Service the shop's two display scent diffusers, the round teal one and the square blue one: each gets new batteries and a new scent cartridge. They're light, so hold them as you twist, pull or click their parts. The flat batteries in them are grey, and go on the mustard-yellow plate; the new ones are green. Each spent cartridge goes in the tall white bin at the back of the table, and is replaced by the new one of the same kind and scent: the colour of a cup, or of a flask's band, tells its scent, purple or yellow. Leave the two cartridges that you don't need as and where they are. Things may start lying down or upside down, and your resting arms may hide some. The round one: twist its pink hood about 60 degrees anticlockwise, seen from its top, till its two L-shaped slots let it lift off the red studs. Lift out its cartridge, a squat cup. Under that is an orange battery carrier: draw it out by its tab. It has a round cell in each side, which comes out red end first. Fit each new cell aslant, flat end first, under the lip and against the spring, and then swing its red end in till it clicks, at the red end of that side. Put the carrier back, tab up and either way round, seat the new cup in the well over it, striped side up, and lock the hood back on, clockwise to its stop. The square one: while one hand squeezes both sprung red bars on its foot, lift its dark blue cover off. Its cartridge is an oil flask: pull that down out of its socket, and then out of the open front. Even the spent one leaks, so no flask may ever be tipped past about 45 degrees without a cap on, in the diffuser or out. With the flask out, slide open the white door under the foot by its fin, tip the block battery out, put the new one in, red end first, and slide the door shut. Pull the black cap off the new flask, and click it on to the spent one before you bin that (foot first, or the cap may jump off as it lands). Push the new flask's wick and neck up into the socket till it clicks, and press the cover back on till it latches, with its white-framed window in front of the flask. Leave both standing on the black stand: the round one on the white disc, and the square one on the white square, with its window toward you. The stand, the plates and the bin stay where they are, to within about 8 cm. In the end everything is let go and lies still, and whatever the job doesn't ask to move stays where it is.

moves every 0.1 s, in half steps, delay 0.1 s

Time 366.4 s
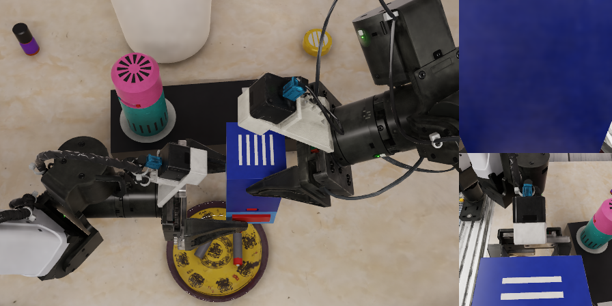C566 R505619304419559500501501600064 L505644303600505502502498400069

L499494497501502498460
L499494497501502498460
L499494497501502498460
L499494497
L499494497
L499494497
L499494497
L499494497
L499494497
L499494497
L499494497
L501494498
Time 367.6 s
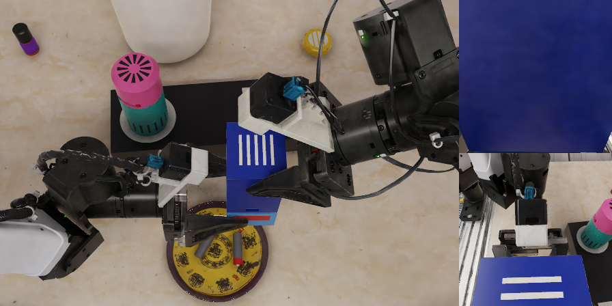C566 R505619304419559500501501600064 L505644303600506502502497400064

L501494498
L500494500
L500494500
L500494500
R500486500 L501496498
R502472501 L500494500
R502442501 L500496500
R504422501
R504440501
R505446497
R507456498
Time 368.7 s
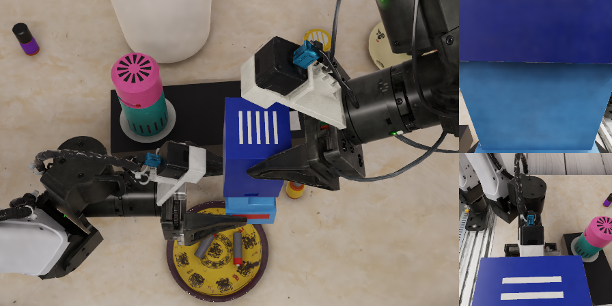C566 R504606304418557500500499600064 L505644303600504502502497400064

R507456498496500494490
R507474498
R507480498
R507486498496500494490
R506486500496500494490
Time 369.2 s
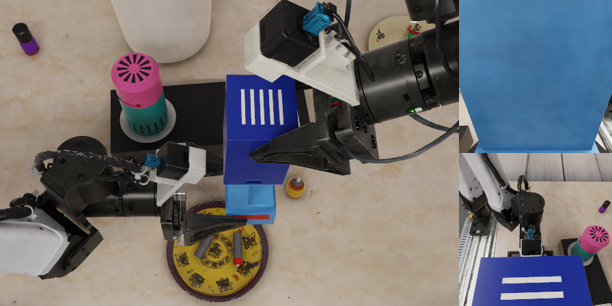C566 R504597304418557501500499600064 L505644303600504502502498400064

R507488498496500494490
R507492498496500494490
R510498495492500493490
R511504493490500491490 L499496504
R511506493489502490490 L499496504
